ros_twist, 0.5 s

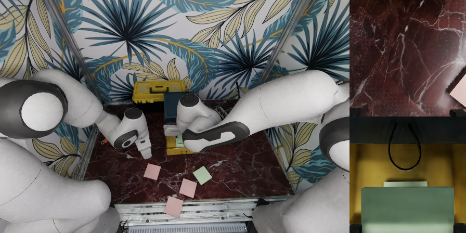R 363 2 182, 8 0 -100, 7 -100 0, 74. L 352 223 91, 0 0 -100, -92 -40 0, 76. Camera -67 64 872, 63 -2 -78, -1 -100 1

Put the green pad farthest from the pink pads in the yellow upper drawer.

right_twist: {linear: {x: 0.009, y: -0.001, z: -0.066}, angular: {x: 0.00, y: 0.00, z: 0.01}}
right_gripper: {position: 0.069}
left_twist: {linear: {x: 0.000, y: 0.000, z: 0.000}, angular: {x: 0.00, y: 0.00, z: 0.00}}
left_gripper: {position: 0.078}
